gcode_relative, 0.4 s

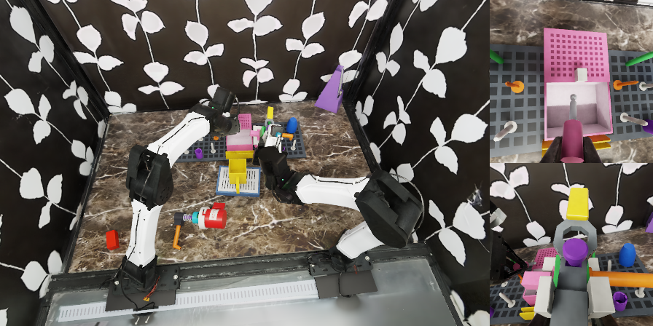R 365 -107 201, 97 -1 -22, -5 -98 -18, 31. L 484 9 142, 51 -25 -82, -9 -97 24, 16. Camera -160 3 880, 55 -4 -84, -9 -100 -1

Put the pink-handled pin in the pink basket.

T1 G91 G1 X0.0 Y0.0 Z0.0 A0.0 B0.0 C0.0 S0.0
T2 G91 G1 X4.3 Y-3.1 Z-2.8 A0.8 B0.2 C1.1 S0.0
